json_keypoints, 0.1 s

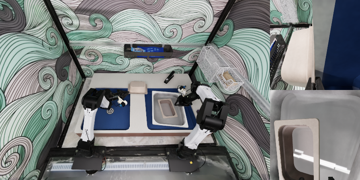R 325 -326 119, 9 40 -91, 12 -91 -39, 35. L 452 77 92, 38 -93 1, 0 -1 -100, 3. Camera -142 21 857, 63 -1 -77, 2 -100 2
{"right": {"points": [314.1, -373.9, 228.0, 322.2, -300.5, 129.4, 328.6, -351.2, 107.8]}, "left": {"points": [406.7, 188.4, 90.5, 452.3, 77.2, 80.0, 452.1, 77.4, 103.2]}}

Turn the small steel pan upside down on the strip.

{"right": {"points": [313.9, -373.8, 228.0, 322.0, -300.3, 129.5, 328.4, -351.2, 107.8]}, "left": {"points": [407.4, 192.0, 90.7, 456.5, 82.4, 81.6, 456.5, 82.5, 101.6]}}
